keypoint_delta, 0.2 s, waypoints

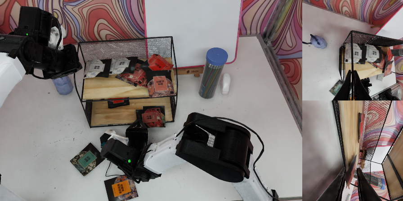R -44 757 425, 5 33 94, -1 -94 33, 25. L -215 549 501, 29 80 53, 93 -37 6, 4. Camera 790, 0 82 57, 100 1 0

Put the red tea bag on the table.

R500499500500476509500522493 L500502500495505496503502497
